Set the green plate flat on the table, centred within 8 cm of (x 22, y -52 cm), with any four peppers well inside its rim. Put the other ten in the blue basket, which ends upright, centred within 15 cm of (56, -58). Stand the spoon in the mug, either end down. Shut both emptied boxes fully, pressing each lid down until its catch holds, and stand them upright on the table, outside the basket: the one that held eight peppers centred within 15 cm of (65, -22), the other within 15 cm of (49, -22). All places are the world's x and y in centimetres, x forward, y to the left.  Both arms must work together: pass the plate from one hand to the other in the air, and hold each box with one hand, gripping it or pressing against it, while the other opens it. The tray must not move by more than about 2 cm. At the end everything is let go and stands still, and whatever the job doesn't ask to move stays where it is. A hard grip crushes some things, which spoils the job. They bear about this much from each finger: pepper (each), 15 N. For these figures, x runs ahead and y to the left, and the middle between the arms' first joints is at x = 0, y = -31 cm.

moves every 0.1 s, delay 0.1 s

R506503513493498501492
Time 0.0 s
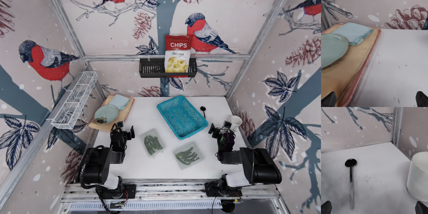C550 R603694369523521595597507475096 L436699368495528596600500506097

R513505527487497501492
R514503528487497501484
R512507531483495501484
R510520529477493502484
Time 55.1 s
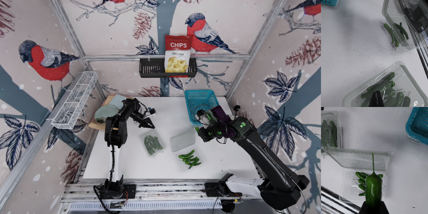C550 R554658333474590535589508544011 L489693363580552469491459409000

R511513531495491504500
R510514533497491505500
R503508524499492505500
R503507528501493506500
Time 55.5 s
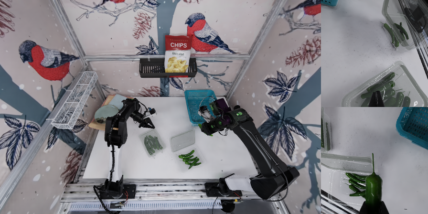C550 R560664343474593527589511545011 L489693363580552469491459409000

R504507531501494506500
R510510540501495506500
R511513544500495506500
R511513543500495506500
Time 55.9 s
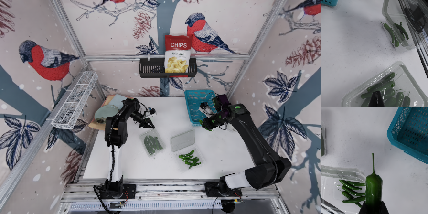C550 R565668354471592525587515546011 L489693363580552469491459409000

R511512543500495507500
R506507529501495506500
R506508528501495506500
R507509530500496506500
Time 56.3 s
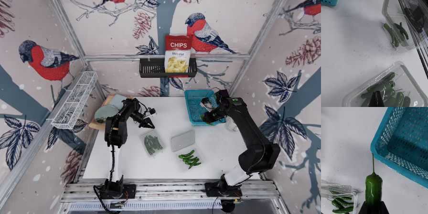C550 R568671364469592524587517547011 L489693363580552469491459409000

R512512539500497506500
R509512528499497506500
R508513527499496506500
R509511529499496506500
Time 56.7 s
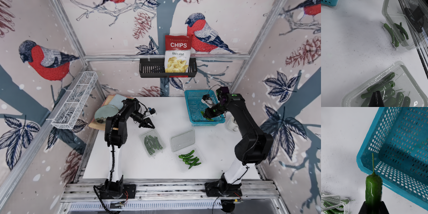C550 R572675374467591524586519547011 L489693363580552469491459409000

R512513537499497507500
R514521536497497507500
R513524532495497507500
R512523531495497507500
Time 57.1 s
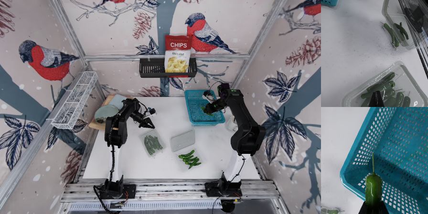C550 R577678387464590525586520548011 L489693363580552469491459409000

R506529526496497506500
R500537519496497506500
R495543514495497506500
R492546514497498506500
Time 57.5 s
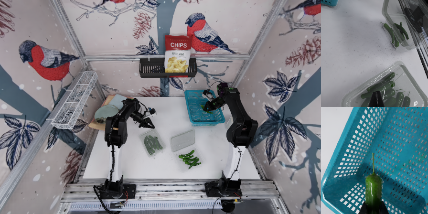C550 R579686397463590523585523548011 L489693363580552469491459409000

R488550512498498505500
R486552510499498505500
R487539508499498505500
R488541507499498505500
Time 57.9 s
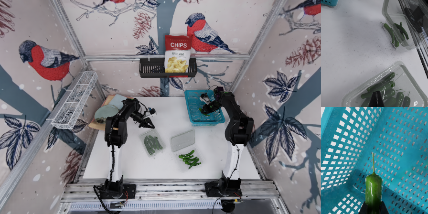C550 R578700400462590521584524548011 L489693363580552469491459409000

R491544505499499504500
R492543501498499504500
R492549499498499504500
R493551500498499504500
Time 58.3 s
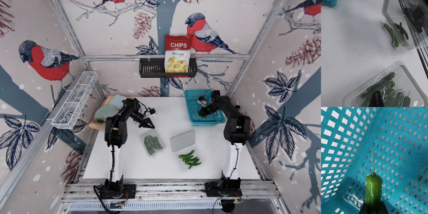C550 R577710402462590522584524548011 L489693363580552469491459409000

R494542499498499504500
R495531500498499504511
R495519498499499504511
R495513497499499504506
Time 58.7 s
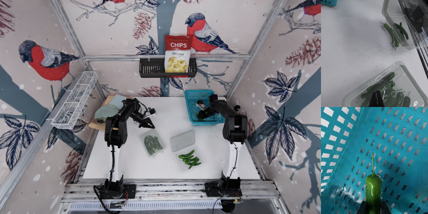C550 R577717402462590522584524548018 L489693363580552469491459409000

R495513494497499504500
R495488494497500504505
R495463493496501504505
R495440494496503503500
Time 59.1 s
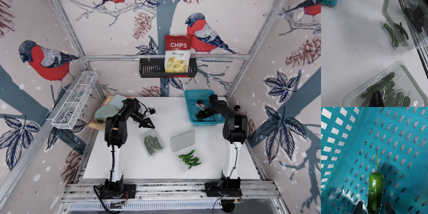C550 R577716402462590522584525548025 L489693363580552469491459409000

R495422496498506502500
R495421483497510501500
R496424468494514499500
R498447454493516498500
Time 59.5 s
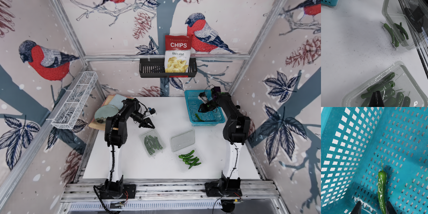C550 R576697404463589526587524543025 L489693363580552469491459409000

R500468449493518497500
R501487445493518497500
R502496464495514497500
R502497471498514497500
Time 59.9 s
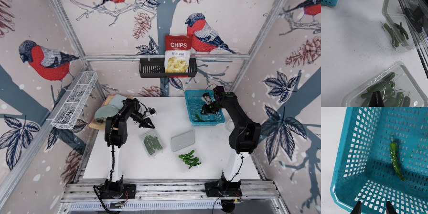C550 R575686387469592524593524527025 L489693363580552469491459409000

R502497470500515497500
R502498459499516496500
R502493470501513497500
R500492473502513497500
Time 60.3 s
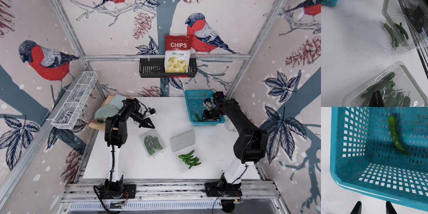C550 R575687375476594524597521513025 L489693363580552469491459409000

R498496470501515497500
R496500459499516496500
R497497469500513497500
R496496471501513497500
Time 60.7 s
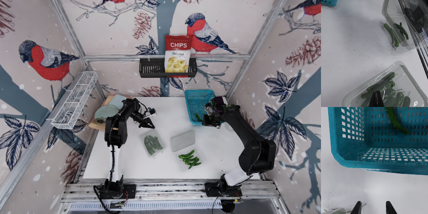C550 R573686364482595526598518502025 L489693363580552469491459409000

R494499469500514497500
R490502460498514497500
R494500469499512497500
R495500468499513497500
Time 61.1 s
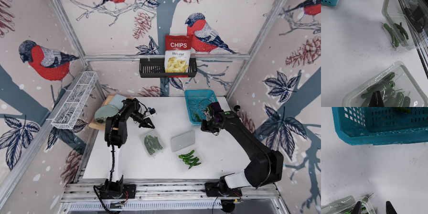C550 R568685354487595528598516492025 L489693363580552469491459409000

R495502464497515496500
R491504456496515496500
R497502465497514496500
R497503466497515496500
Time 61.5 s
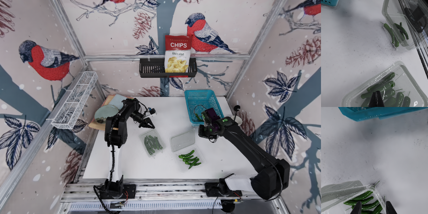C550 R563684344491595529598514483025 L489693363580552469491459409000

R494504464496516495500
R488504458496517494500
R495504467497515495500
R496504470497517494500
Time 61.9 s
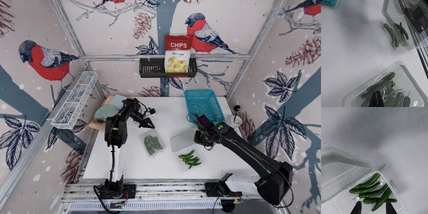C550 R555684332496596527596512474025 L489693363580552469491459409000

R494504469497519494500
R486503464497518493500
R492502474498516494500
R491500478499518494500
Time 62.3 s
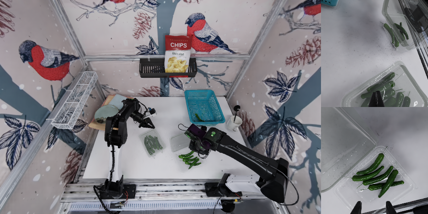C550 R548685321501597525593508463025 L489693363580552469491459409000

R489498477499519494500
R484498473499518493500
R490499478499516494500
R498505484500515494500
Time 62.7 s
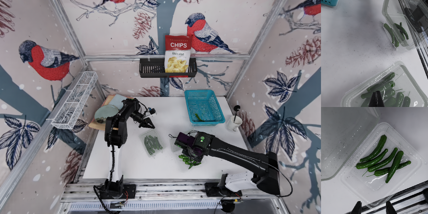C550 R540686313506597522587505451025 L489693363580552469491459409000

R503509489501513494500
R503512491500510493500
R504513493500508493500
R505512495500507494500
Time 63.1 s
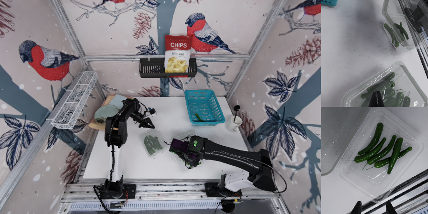C550 R538688310509597520582504443025 L489693363580552469491459409000

R506511496501505494500
R506511496501504494500
R506512496500504494500
R505512496500503494500
